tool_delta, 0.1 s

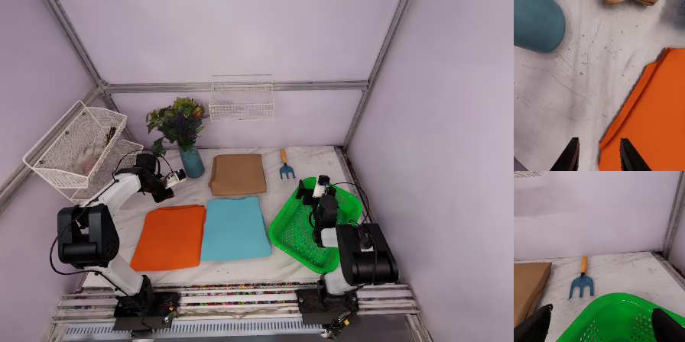R 225 704 530, -1 9 100, 100 9 0, 92. L -374 753 523, 13 91 40, 54 27 -80, 37. Camera 864, 0 76 65, 100 0 0

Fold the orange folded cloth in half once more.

L499519498480486521499
